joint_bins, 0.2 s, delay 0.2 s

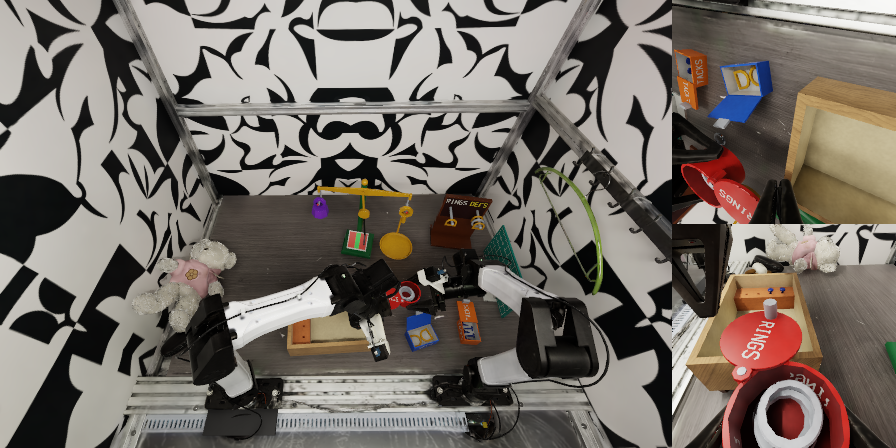R joints 0 85 44 -50 -70 -90, 222 -150 146, 1 94 -35, 100 -1 0, 66. L joints -64 93 80 -50 6 105, 147 -52 174, 7 -42 -90, -14 89 -43, 0. Camera -123 63 903, 62 -1 -78, -1 -100 0

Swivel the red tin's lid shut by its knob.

128 129 129 127 127 127 158 128 128 128 128 128 128 0
